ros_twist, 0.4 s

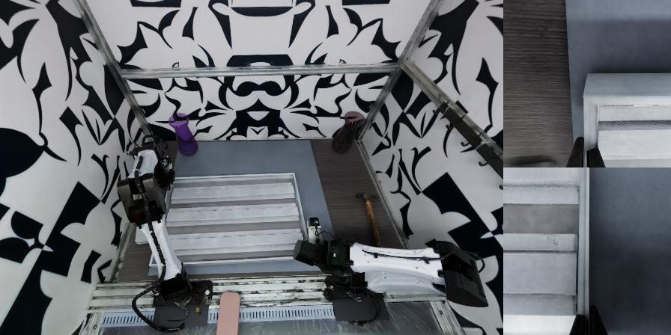R 141 -159 50, 53 0 -85, 1 -100 1, 2. L 416 434 44, -2 -1 -100, 1 -100 1, 2. Camera -101 72 880, 60 -2 -80, -3 -100 0

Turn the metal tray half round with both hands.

right_twist: {linear: {x: -0.001, y: -0.001, z: -0.005}, angular: {x: 0.01, y: -0.02, z: 0.02}}
right_gripper: {position: 0.000}
left_twist: {linear: {x: 0.001, y: 0.000, z: -0.004}, angular: {x: 0.00, y: -0.01, z: 0.00}}
left_gripper: {position: 0.000}
